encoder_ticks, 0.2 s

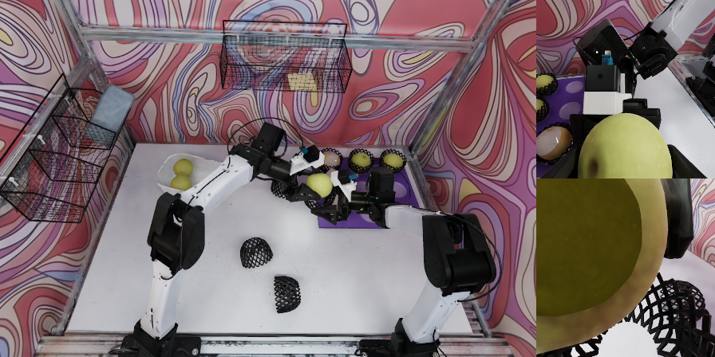R joints 6 105 54 19 -70 -26, 383 -108 158, 20 96 -20, 97 -22 -7, 89. L joints -32 122 111 -36 60 44, 369 -92 240, -16 -92 -37, -99 17 0, 72. Camera -121 54 886, 62 -2 -78, 1 -100 3
2113,3237,2662,2259,1257,1753,89,1689,3440,3306,1636,2729,2549,72

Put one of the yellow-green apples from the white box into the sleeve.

2115,3239,2651,2269,1253,1749,78,1678,3470,3267,1718,2699,2510,70
